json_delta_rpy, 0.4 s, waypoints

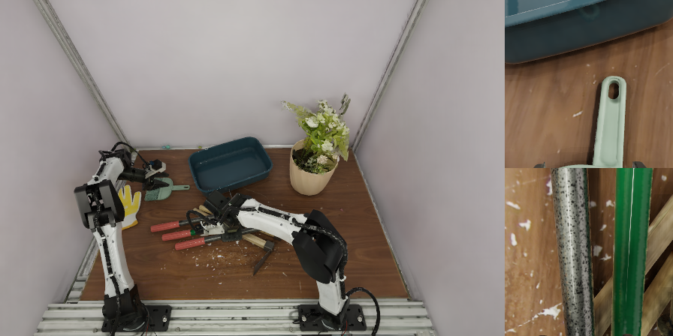R 258 26 80, 21 17 -96, 96 14 24, 38. L 507 316 61, 23 -77 -60, -97 -19 -14, 46. Camera -127 -70 883, 65 1 -76, 0 -100 -1

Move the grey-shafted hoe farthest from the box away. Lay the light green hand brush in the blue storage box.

{"right": {"position": {"x": -2.7, "y": -1.3, "z": -1.0}, "rotation": {"roll": -0.7, "pitch": 1.1, "yaw": 0.4}, "grip": 0.40}, "left": {"position": {"x": -5.9, "y": -5.5, "z": -2.0}, "rotation": {"roll": -1.9, "pitch": 2.1, "yaw": -0.3}}}
